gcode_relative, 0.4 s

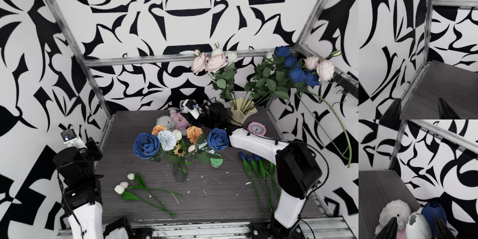R 465 38 289, 69 71 -13, 69 -60 41, 42. L 278 436 325, 88 41 -23, 43 -90 0, 41. Camera -75 68 824, 67 0 -74, -4 -100 -3

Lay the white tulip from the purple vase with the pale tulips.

T1 G91 G1 X0.8 Y0.2 Z0.2 A0.1 B0.0 C0.1 S32.9
T2 G91 G1 X0.0 Y0.0 Z0.0 A0.0 B0.0 C0.0 S40.2
